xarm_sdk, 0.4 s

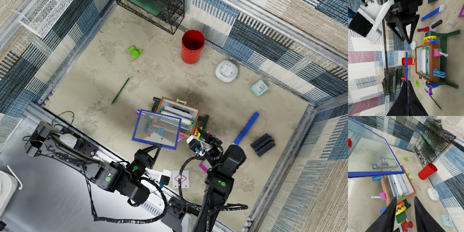R 300 -145 245, 38 84 -39, 89 -22 40, 36. L 178 -50 280, 93 -17 -32, -33 -4 -94, 3. Camera 163 -126 1189, 16 9 -98, 53 -85 0
right.set_servo_cartesian([300.2, -144.9, 245.3, 134.1, -56.1, 116.6])
right.set_gripper_position(337)
left.set_servo_cartesian([178.2, -49.5, 279.8, -108.6, -5.3, -98.6])
left.set_gripper_position(31)

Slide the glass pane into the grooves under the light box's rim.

right.set_servo_cartesian([290.9, -153.6, 237.9, 174.6, -59.2, 71.7])
right.set_gripper_position(340)
left.set_servo_cartesian([129.5, -67.0, 244.5, -103.2, -4.4, -102.5])
left.set_gripper_position(0)
